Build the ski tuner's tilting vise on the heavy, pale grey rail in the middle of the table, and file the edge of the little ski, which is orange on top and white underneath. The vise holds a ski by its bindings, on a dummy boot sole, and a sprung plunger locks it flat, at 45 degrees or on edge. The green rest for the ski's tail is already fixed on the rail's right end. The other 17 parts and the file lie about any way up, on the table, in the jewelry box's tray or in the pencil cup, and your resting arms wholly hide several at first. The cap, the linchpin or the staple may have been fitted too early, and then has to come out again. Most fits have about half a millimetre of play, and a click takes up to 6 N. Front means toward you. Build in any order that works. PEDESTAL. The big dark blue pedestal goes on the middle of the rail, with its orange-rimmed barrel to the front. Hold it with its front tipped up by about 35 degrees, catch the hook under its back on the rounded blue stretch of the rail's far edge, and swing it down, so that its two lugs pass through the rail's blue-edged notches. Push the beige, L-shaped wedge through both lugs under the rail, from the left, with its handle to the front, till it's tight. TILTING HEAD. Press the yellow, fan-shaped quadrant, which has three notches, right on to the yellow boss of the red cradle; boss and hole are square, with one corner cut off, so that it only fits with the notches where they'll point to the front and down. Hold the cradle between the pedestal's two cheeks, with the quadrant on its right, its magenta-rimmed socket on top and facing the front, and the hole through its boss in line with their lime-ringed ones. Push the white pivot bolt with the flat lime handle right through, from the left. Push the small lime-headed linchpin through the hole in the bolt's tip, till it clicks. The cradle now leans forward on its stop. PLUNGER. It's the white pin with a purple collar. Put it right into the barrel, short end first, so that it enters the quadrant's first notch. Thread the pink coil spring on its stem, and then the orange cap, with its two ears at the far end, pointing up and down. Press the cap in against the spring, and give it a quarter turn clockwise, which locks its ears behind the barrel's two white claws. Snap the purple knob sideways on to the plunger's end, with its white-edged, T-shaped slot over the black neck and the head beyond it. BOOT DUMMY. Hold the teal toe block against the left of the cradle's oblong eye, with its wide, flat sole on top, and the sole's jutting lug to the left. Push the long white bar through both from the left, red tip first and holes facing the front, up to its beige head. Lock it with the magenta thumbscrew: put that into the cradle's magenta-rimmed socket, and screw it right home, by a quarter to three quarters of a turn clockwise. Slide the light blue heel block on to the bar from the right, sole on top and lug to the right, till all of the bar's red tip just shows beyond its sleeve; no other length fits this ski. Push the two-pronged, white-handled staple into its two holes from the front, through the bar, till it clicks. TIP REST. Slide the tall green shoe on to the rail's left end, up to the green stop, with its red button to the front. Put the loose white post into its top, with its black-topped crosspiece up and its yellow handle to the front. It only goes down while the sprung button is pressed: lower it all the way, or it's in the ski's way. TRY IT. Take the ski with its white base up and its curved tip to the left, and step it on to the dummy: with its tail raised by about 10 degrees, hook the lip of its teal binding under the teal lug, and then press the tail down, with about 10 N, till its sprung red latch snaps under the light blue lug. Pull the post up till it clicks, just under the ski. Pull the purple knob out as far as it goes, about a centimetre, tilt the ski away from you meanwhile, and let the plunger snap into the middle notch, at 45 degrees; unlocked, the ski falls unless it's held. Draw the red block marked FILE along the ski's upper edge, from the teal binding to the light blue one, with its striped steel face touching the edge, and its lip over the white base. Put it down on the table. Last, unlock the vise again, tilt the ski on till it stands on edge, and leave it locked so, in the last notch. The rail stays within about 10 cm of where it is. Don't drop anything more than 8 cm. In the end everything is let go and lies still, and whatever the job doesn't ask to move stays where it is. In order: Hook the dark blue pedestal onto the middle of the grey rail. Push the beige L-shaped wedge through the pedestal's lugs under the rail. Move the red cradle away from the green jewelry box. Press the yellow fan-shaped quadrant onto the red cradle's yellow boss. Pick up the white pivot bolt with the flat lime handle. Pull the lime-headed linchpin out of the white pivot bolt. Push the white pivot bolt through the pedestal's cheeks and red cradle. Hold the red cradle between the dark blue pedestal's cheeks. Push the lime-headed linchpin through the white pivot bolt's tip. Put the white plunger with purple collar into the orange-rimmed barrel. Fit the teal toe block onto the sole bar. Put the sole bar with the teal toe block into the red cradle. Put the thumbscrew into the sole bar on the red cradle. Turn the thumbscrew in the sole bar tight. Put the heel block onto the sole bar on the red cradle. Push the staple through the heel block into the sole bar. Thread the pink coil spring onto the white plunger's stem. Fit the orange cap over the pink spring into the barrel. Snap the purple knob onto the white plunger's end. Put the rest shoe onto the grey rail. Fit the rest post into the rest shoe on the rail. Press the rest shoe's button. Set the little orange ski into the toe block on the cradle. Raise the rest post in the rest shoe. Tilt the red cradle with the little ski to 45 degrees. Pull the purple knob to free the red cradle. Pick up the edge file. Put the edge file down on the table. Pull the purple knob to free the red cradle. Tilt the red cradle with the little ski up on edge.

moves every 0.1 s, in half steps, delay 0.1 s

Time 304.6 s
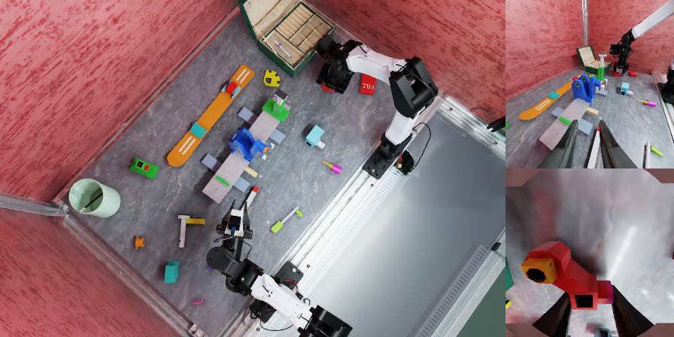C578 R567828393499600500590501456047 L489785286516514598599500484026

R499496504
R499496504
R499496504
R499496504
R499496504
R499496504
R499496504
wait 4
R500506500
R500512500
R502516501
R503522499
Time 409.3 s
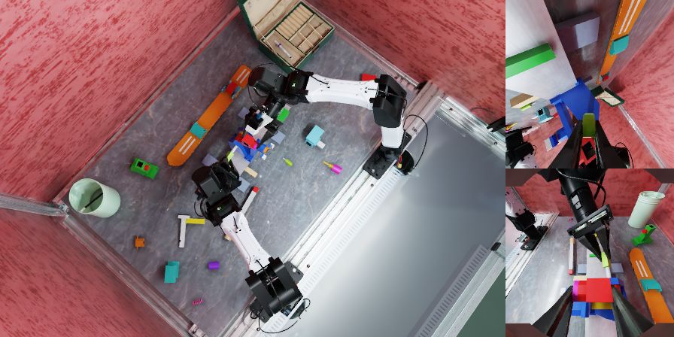C578 R497787331449549429420501559047 L478799322511562578429450550014

L528502543
L519502527
L512502521
L513502519
L513502519
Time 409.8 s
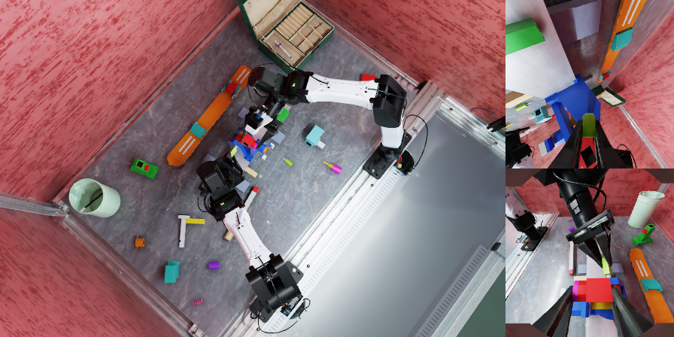C578 R497787331449549429420502560047 L480799325511561578429449549014

L513502519
L513502519
L513502519
L513502519
L508502515505504497490
L505502512507502498490
L500504506509502499490
L497504503509502499490
L499502504505504497490
L500502506501506496490
L503500509497506495490
L509500511494508494490
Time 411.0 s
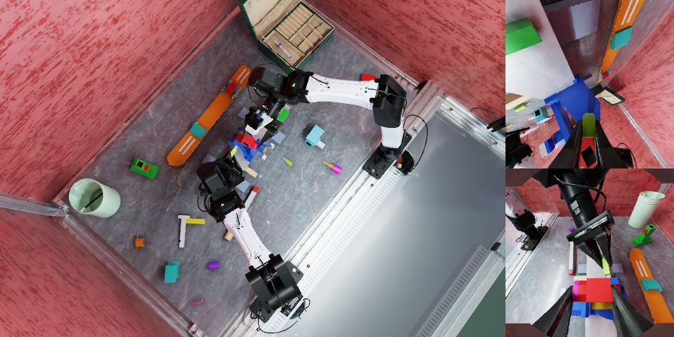C578 R497787331449549429419501559047 L480799325511560579430448549014

L509500511495504496490
L509500511499500502490
L509500511
L509502511506500502490
L507502511504502499490
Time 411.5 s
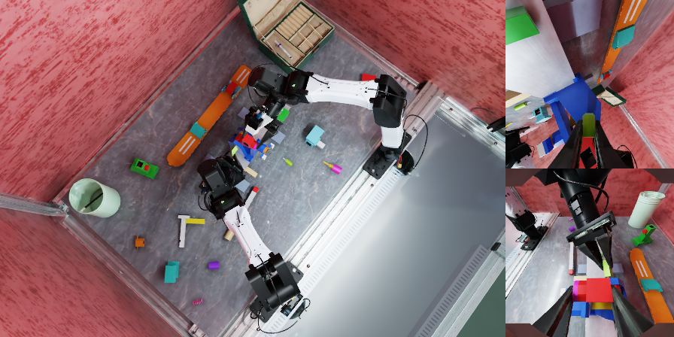C578 R497787331449549429419501559047 L481799327511561578429449550014

L506502508
L506500508
L504500508
L504502508
L504502508
L504500508
L504500508
L504500508
L504500506
L503500505
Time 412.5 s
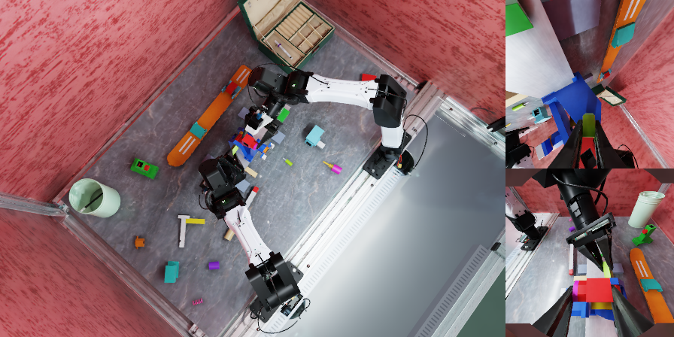C578 R497787331449549429420502559047 L481799327511561579430449550014

L503500503
L503500503
L501500503501500498514
L500500500500500500512
L500502500500500500510
L494502494
